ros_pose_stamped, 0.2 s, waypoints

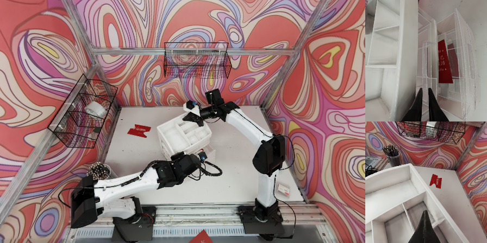R 391 58 269, 5 89 -44, 99 1 13, 0. L 224 61 185, 77 -19 -61, -62 -43 -65, 9. Camera -123 75 879, 63 -1 -77, -1 -100 0
right_pose: {position: {x: 0.3911, y: 0.0581, z: 0.2685}, orientation: {x: -0.572, y: -0.628, z: -0.407, w: 0.334}}
right_gripper: {position: 0.0000}
left_pose: {position: {x: 0.2237, y: 0.0611, z: 0.1854}, orientation: {x: -0.738, y: 0.512, z: -0.410, w: 0.159}}
left_gripper: {position: 0.0092}

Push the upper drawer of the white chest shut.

right_pose: {position: {x: 0.3897, y: 0.0528, z: 0.2392}, orientation: {x: -0.602, y: -0.624, z: -0.369, w: 0.335}}
left_pose: {position: {x: 0.2113, y: 0.0507, z: 0.1685}, orientation: {x: -0.773, y: 0.507, z: -0.359, w: 0.127}}
left_gripper: {position: 0.0090}
